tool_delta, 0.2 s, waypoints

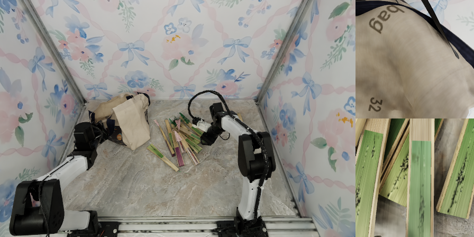R 147 833 536, -29 94 18, 55 1 83, 55. L -374 710 544, -11 33 94, -47 -85 24, 7. Camera 889, 0 78 63, 100 0 0

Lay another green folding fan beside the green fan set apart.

R494499519499499501501 L500500500500500500493
